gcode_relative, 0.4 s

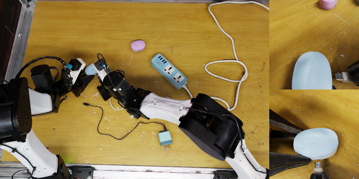R 357 202 30, 59 62 -52, 67 -73 -11, 9. L 378 256 18, 65 -64 -42, -70 -71 0, 38. Camera 49 59 793, 33 2 -95, 3 -100 -1

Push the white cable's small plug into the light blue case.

T1 G91 G1 X0.4 Y0.2 Z0.1 A0.0 B0.0 C0.0 S2.4
T2 G91 G1 X0.0 Y0.0 Z0.0 A0.0 B0.0 C0.0 S31.2
